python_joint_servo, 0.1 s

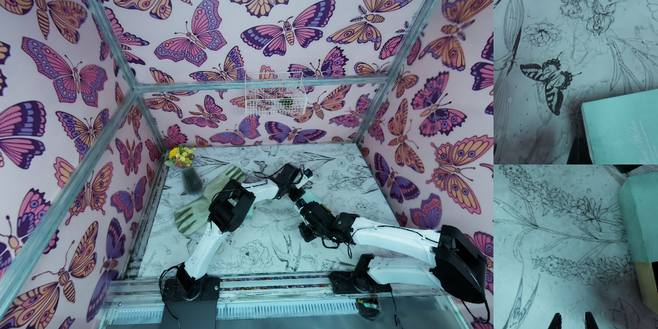R joints 48 67 30 -26 11 21, 195 -134 67, 43 21 -88, 42 -91 -1, 22. L joints -47 134 97 -8 12 13, 384 -164 50, 31 -64 -70, -90 -43 -1, 0. Camera -148 90 872, 65 0 -76, -3 -100 -2
right.servo_j([0.844, 1.166, 0.530, -0.457, 0.197, 0.359])
right.gripper.move(0.022)
left.servo_j([-0.818, 2.343, 1.692, -0.140, 0.214, 0.220])
left.gripper.move(0.000)

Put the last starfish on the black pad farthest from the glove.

right.servo_j([1.219, 1.386, 0.625, -0.514, 0.495, 1.045])
left.servo_j([-0.820, 2.364, 1.680, -0.140, 0.204, 0.215])
